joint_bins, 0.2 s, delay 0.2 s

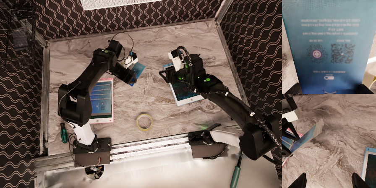R joints 25 76 50 -14 -18 12, 326 -100 173, 53 58 -61, 48 -80 -36, 64. L joints -22 110 87 -60 29 17, 328 82 107, -10 -48 -87, -64 -64 43, 75. Camera -25 36 918, 31 -1 -95, -7 -100 -2

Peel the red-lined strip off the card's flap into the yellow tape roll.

140 142 142 114 149 118 147 126 141 145 113 120 138 171
